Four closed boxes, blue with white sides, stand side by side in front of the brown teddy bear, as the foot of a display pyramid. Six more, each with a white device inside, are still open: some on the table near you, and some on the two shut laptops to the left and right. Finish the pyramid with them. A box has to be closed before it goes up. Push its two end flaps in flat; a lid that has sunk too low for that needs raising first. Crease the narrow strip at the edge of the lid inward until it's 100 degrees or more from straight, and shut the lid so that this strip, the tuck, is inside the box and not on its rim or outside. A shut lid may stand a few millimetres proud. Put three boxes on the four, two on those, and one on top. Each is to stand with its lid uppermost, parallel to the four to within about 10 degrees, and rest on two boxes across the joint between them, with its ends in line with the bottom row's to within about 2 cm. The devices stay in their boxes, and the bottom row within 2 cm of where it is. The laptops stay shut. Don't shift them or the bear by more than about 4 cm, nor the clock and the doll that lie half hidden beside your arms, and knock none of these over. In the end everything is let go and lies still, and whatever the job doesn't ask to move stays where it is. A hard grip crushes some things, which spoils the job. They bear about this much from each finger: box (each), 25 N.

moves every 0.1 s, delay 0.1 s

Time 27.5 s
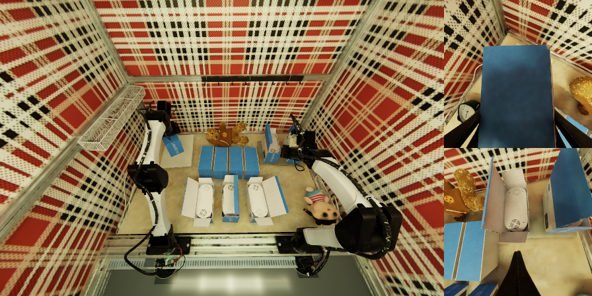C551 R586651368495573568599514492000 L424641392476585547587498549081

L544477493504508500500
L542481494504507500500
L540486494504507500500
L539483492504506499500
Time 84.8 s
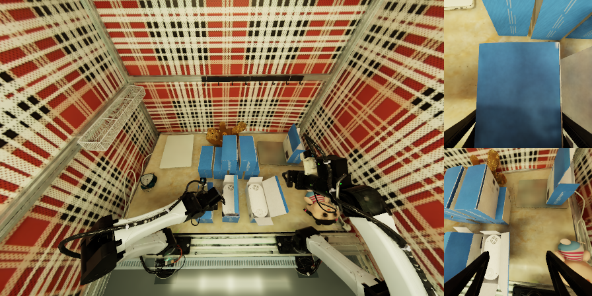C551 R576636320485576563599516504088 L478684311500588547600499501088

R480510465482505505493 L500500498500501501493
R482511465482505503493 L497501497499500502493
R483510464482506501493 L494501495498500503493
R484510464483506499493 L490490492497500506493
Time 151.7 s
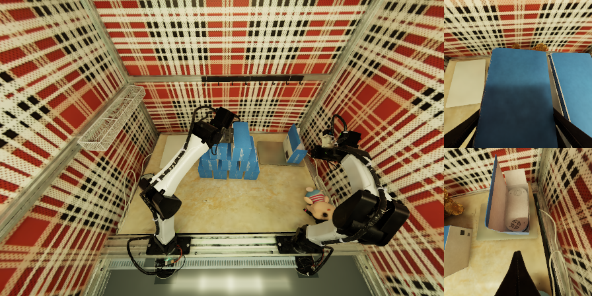C551 R624650366497573568598514490000 L498622372506569572600497494083

hold
hold
hold
hold
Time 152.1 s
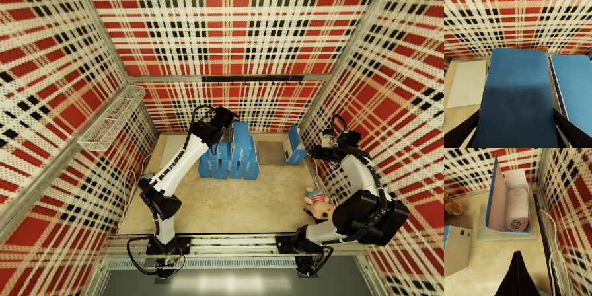C551 R624650366497573568598514490000 L497622372506568573600497495083

hold
L502509503498500501500
L504518506496500502500
L504523508496500503500
L504528510495499503500
L504531511494499504500
L504534512493499504500
L502527509494499503514
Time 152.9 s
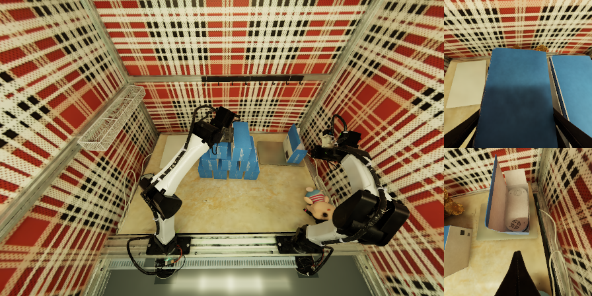C551 R624650366497573568598514490000 L498624373505570572600498495083

L500517506496499502505
L499511502497500501507
L500518498495501503500
L499522495493501504500
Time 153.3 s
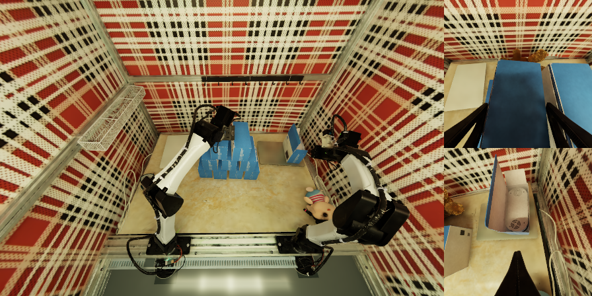C551 R624650366497573568598514490000 L498621376505566575600496496092

L498522493492501504500
L496503484495502501500
L494483475499503498500
L496476470500504498500
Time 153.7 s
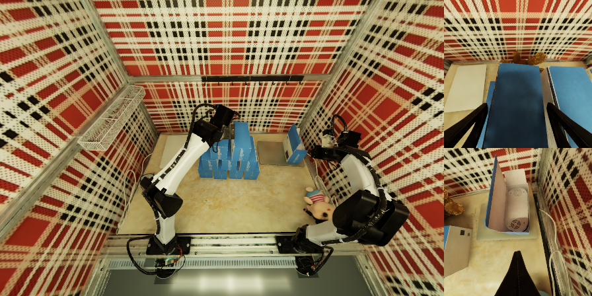C551 R624650366497573568598514490000 L497616375507563577600494496092

L499479470500505498500
L505501479496505501500
L507524489491504505500
L507536497489503507500
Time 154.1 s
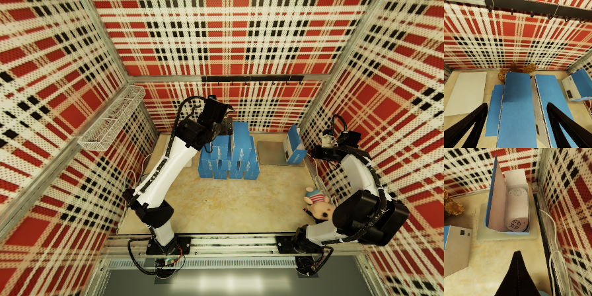C551 R624650366497573568598514490000 L495601367513553583599487493092

L507539499488503507500
L507539499488503507500
L507539499488503507500
L507538499488503507500
L507535499490502506500
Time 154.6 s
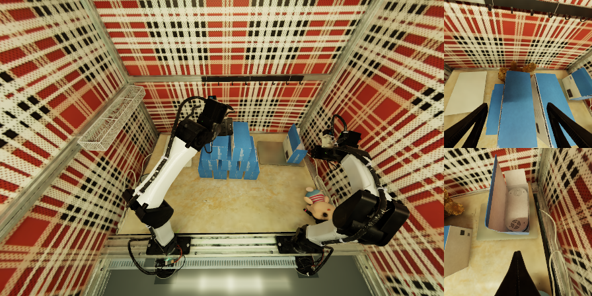C551 R624650366497573568598514490000 L496605367512557581599489493092

L505524498493502504500
L502510498497501502500
L500497499
L499494500
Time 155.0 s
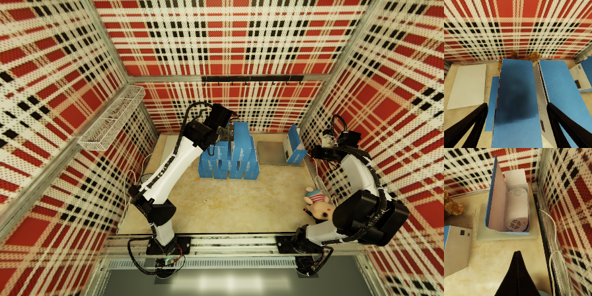C551 R624650366497573568598514490000 L497612367511564576599493492092

L500493501
L500494501
L500494501
L500496501
L500496501
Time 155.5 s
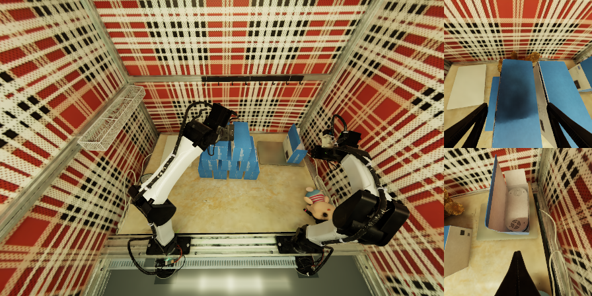C551 R624650366497573568598514490000 L497612367511563577599493492092

L500496501
L500497500
hold
hold
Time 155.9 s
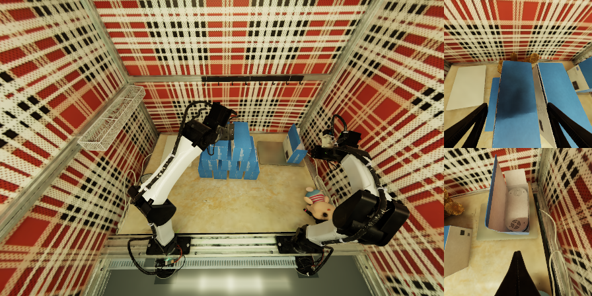C551 R624650366497573568598514490000 L497611367511563577599492492092

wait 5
R501502511 L492493490499503500500
R502504523 L485485480499507501500
R503504529 L481481474499509501500
R505507537 L474478469500509501500
